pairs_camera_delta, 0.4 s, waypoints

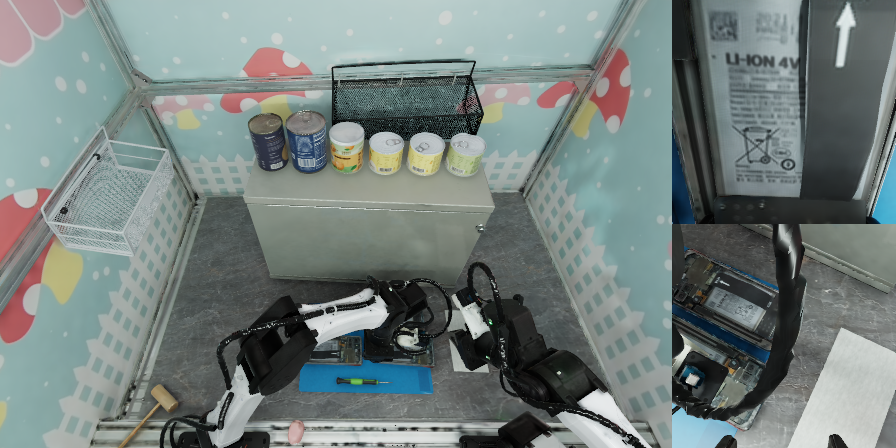R 267 232 758, -24 1 97, 92 -33 23, 40. L 98 307 885, -1 62 78, -7 78 -62, 57. Camera 908, -3 -62 -78

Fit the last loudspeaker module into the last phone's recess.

R: position x=+0 y=+0 z=+0 rotation rx=-0.2 ry=+0.2 rz=+0.1 grip=-1 | L: position x=+2 y=+0 z=-1 rotation rx=-0.6 ry=-0.4 rz=+0.1 grip=-5
